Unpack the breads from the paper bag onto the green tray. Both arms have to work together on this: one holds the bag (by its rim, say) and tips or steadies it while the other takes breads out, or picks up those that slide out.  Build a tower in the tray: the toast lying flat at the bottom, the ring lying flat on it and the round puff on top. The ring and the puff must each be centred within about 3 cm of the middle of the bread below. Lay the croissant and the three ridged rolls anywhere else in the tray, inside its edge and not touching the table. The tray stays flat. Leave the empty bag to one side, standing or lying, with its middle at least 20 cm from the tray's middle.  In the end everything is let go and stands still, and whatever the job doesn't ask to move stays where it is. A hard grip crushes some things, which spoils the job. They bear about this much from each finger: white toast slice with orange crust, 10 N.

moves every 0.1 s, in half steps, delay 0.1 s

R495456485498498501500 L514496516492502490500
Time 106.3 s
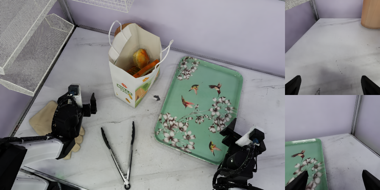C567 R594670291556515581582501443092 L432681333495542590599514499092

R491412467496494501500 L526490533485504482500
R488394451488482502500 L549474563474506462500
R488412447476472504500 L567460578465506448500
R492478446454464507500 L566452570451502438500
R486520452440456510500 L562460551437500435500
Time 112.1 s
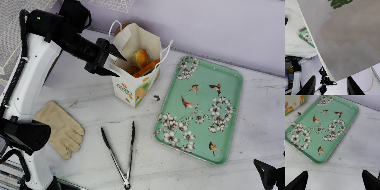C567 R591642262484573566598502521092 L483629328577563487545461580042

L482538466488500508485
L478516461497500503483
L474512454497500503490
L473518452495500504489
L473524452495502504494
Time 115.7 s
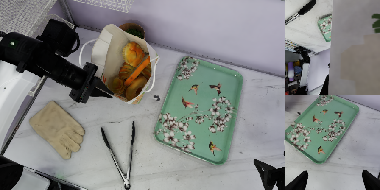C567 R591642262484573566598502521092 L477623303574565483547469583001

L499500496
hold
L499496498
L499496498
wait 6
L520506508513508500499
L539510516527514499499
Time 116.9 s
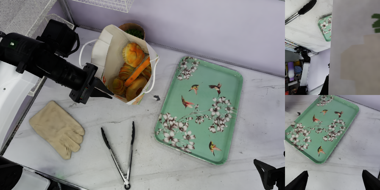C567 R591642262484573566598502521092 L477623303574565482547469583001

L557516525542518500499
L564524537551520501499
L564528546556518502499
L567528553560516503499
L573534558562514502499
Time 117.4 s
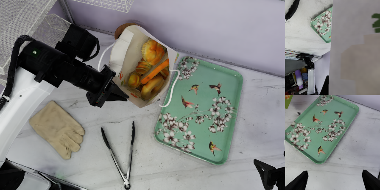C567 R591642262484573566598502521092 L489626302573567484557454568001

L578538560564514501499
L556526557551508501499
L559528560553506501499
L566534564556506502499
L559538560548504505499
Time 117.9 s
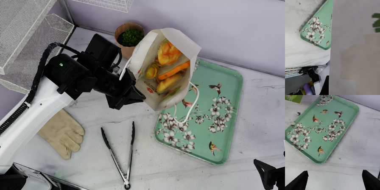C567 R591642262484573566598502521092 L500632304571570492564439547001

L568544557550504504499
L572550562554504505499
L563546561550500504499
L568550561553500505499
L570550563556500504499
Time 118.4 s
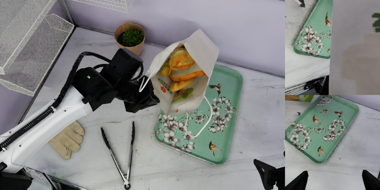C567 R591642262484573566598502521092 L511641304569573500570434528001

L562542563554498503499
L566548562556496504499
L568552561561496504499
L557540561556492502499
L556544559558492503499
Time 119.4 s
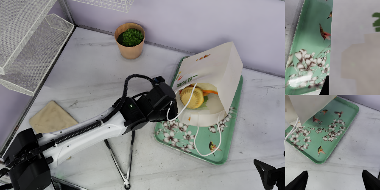C567 R591642262484573566598502521092 L528665305561575524579439491001

L536540549568486502499
L525528548567486498499
L518512553568486494499
L514496554566484490499
L514486552566484488499
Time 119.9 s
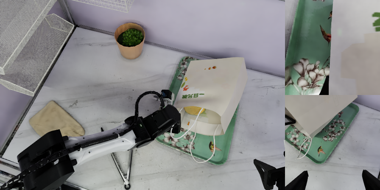C567 R591642262484573566598502521092 L532679304558571540582450471001

L515478550564484489499
L512472547560484490499
L509464545556484491499
L504458543552484493499
L504456543551482495499
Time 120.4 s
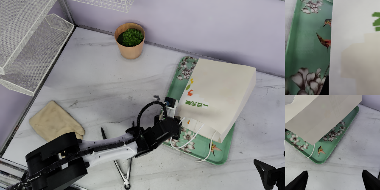C567 R591642262484573566598502521092 L533682305559560554580462454001

L502458542549482496499
L502464544546480497499
L499466545544480498499
L497470547540478499499
L500468549538478500499
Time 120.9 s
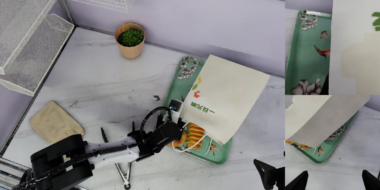C567 R591642262484573566598502521092 L536678307559550563580476445001

L505466551538478500499
L510462554537478498499
L514460559537478496499
L512460559536478494499
L511462562536476494499
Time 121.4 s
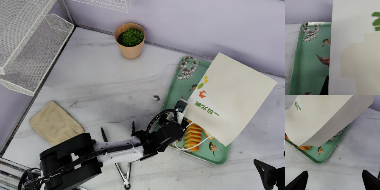C567 R591642262484573566598502521092 L538677312556544571580492441001

L510464566535476492499
L506464568532474489499
L503466564530472488499
L498470562529470486499
L494476561526468485499
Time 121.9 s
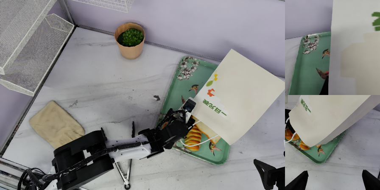C567 R591642262484573566598502521092 L544675317555533577580504441001

L489482559524466483499
L485484554522464484499
L483484550521464482499
L481486544519464481499
L479490539517464481499
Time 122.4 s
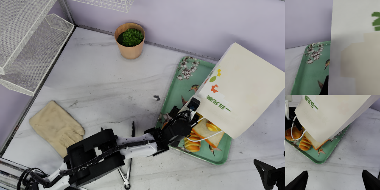C567 R591642262484573566598502521092 L547673323550522584585509447001

L478494535518462483499
L479494532518462483499
L481498530516464484499
L483500525516466486499
L484500522514468487499
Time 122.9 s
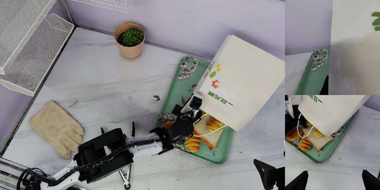C567 R591642262484573566598502521092 L548670327541511590590510458001

L487498524516468486499
L489498523517470488499
L489492523517474488499
L488492521515476488499
L487482524513480489499
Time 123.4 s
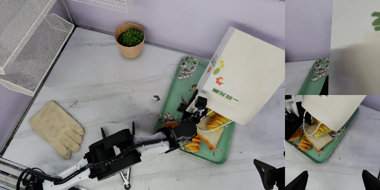C567 R591642262484573566598502521092 L551665331534497594594510467001

L486480526513482487499
L480500522506484494499
L479524518501486497499
L480544515496486501499
L480550515494488502499
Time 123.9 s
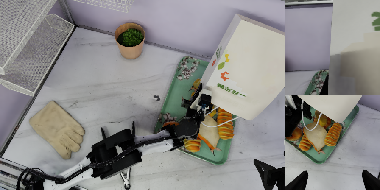C567 R591642262484573566598502521092 L552655332531487594595506470001

L482550515494488500499
L482550515494488500499
L484544514494488500499
L485528512496490499499
L488504508497494497499
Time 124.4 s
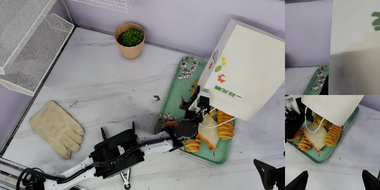C567 R591642262484573566598502521092 L551662332528489595596509472001

L492492507498496494499
L494492506
L498492505
L499492503
L502492499
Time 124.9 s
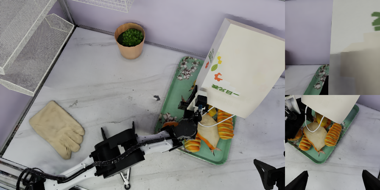C567 R591642262484573566598502521092 L549662333525490596597506475001

L503494497
L503494497
L503494497
L504494499
L502494499
L502494499
L501494497
L502494499
L501494497
L501494497
L501494497
L502494499
L500476500500502500499
L501460502497504499499
L497428503494506496499
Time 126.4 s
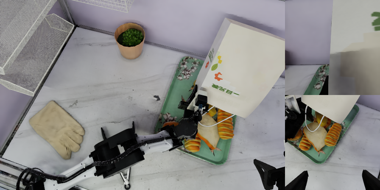C567 R591642262484573566598502521092 L550661334526490596597507475001

L494410506489508493499
L503398501482520491499
L511396494473532490499
L526420478461548492499
L538444464453562493499
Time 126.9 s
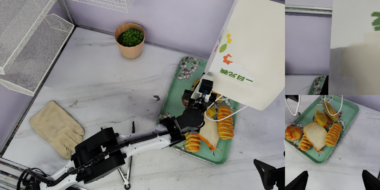C567 R591642262484573566598502521092 L551636332535494593593495464001

L529488461437564496499
L512522462426562500499
L479548471414550502499
L454554476408540502499
L427560479403526500499
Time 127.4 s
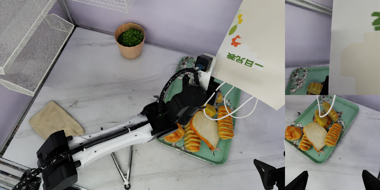C567 R591642262484573566598502521092 L552623325566519572574470440001

L410562478399516501499
L395564473397506502499
L388564469398498503499
L381558463399490501499
L378550459401484500499
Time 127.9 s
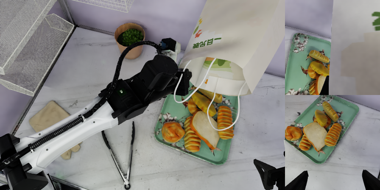C567 R591642262484573566598502521092 L531626321572552546569437464001

L376540454403480500499
L374536448403476500499
L380530440403472500499
L382524435404468499499
L389514428406466496499
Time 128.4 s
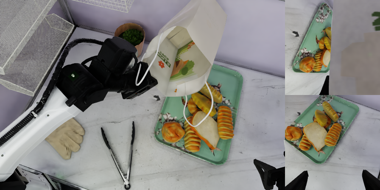C567 R591642262484573566598502521092 L506626314568570523568428515001

L392504425408464496499
L400498418410462495499
L407494414407462494499
L411490412407460494499
L411488412407458494499
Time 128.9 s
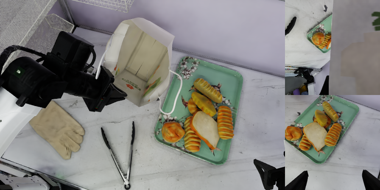C567 R591642262484573566598502521092 L484621301569572503553446565001

L414502434420460494499
L416516453432464494499
L436548480451476498499
L454576495462486500499
L479584501473496501499
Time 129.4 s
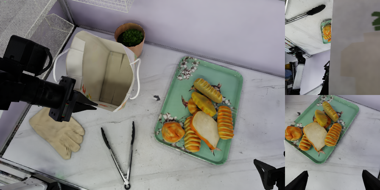C567 R591642262484573566598502521092 L467619293573568498530470591001

L493578504483500500499
L504558505493504498499
L506548506497504497499
L504534507
L504526507493502498499
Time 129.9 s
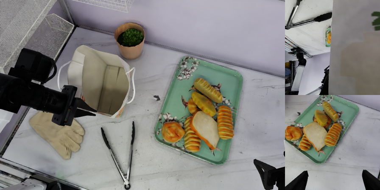C567 R591642262484573566598502521092 L465630293573568495528477593001

L504520507493502498499
L503520503491502499499
L503520501489502499499
L502522499490502501499
L500520500490502501499
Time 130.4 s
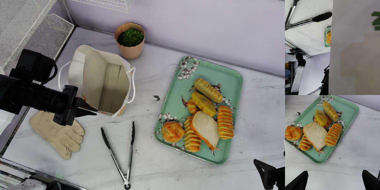C567 R591642262484573566598502521092 L465630293574567496528475593001

L501518502490502501499
L501514502492502501499
L499508498
L498502494
L498500494
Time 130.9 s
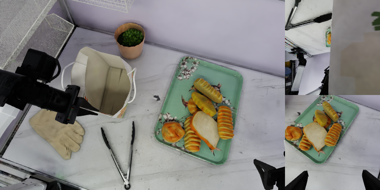C567 R591642262484573566598502521092 L466632294574567492529479593001

hold
hold
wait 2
R498514518492506501500
R493526536484512501500
R491546566471524502495
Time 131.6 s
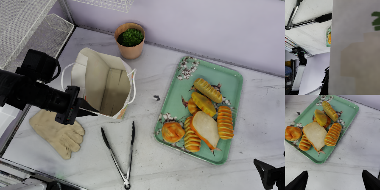C567 R590643262484574565598503520092 L465632293574567492529479593001

R498556585461534498495
R505562602454544497493
R512564608451552494495
R513566606451556492493
R508568597451556492500
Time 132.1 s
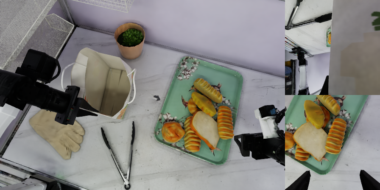C567 R585655282489589544599509507083 L465632293574567492529479593001

R506560574453552493495
R504554556456546494500
R505544534460538495500
R501538523465532495500
R500526500472522497500
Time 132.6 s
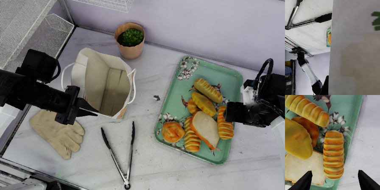C567 R584665301499597522598505481078 L465632293574567492529479593001

R499518485480514496500
R502510476484510497500
R502506480489506498500
R502504487492504496500
R503504490492502496500
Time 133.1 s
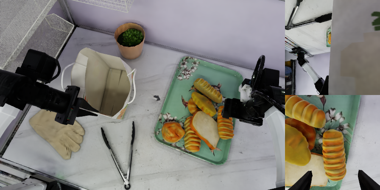C567 R583667301500599514596503474078 L465632293574567492529479593001

R502504493495502498500
R501504496
R499506496
R499506498
R499506498
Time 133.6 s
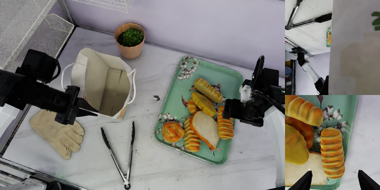C567 R583667300502599512596501473078 L465632293574567492529479593001

R500504500
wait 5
R498528507
R495554516500498500500
R495554516
R494560519
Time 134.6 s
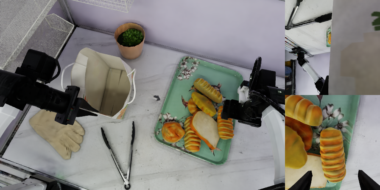C567 R583671300502599511596501473078 L465632293574567492529479593001

R497550522504498499500
R499546522506498498500
R498544520506498498500
R499540515
R501532515
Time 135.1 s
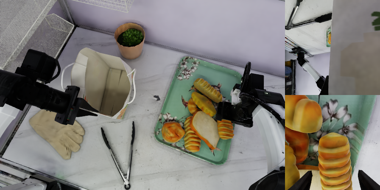C567 R582681302502600510597501474078 L465632293574567492529479593001

R502522512
R501520510
R500520506
R500524506
R499526504
